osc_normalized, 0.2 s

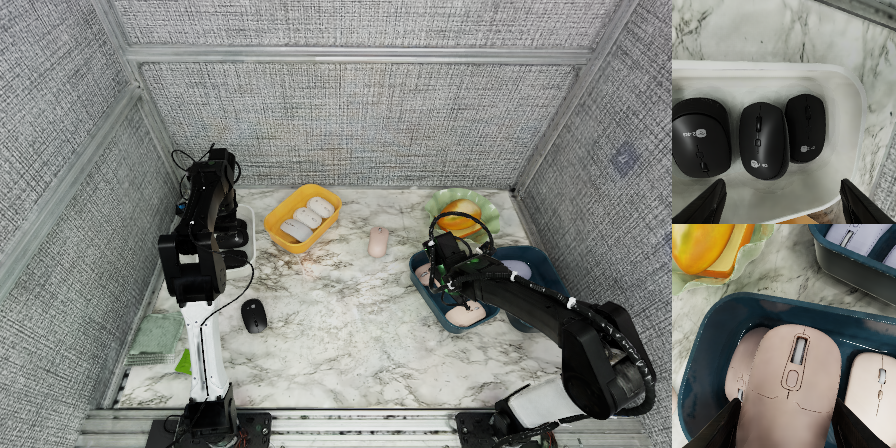R 332 -241 100, 52 -30 -80, -74 -63 -24, 63. L 509 381 113, 22 22 -95, 95 17 26, 80. Camera -130 69 881, 63 -1 -77, 0 -100 1

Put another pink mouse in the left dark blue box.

[-0.001, -0.004, -0.001, 0.004, -0.004, 0.001, 0.16, 0.000, 0.000, 0.000, 0.000, 0.000, 0.000, -0.73]
